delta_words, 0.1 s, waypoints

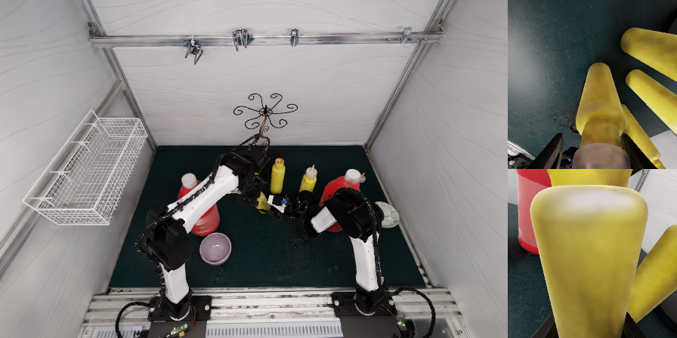R 33 798 487, -94 11 31, 26 -32 91, 49. L 0 690 451, 19 95 23, 22 -27 94, 55. Camera 880, 0 76 64, 100 0 0

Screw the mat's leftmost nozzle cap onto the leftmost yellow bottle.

R away 1 tipaway 0 close 6 L left 2 up 22 near 1 tipaway 3 tipright 2 open 1
